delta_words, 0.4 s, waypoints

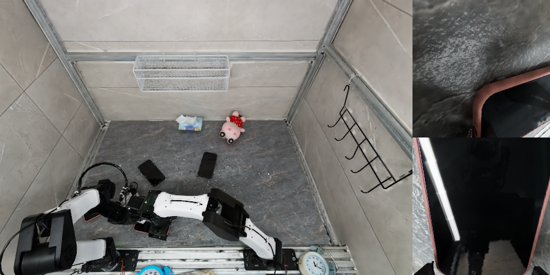R -168 859 233, 1 100 0, 19 0 98, 73. L -305 872 257, 50 86 -9, 85 -51 -15, 13. Camera 888, 0 77 64, 100 0 0

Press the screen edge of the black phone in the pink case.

R right 1 up 2 near 1 tipaway 0 close 1 L left 9 down 20 away 1 tipaway 1 cw 2 tipleft 4 open 1
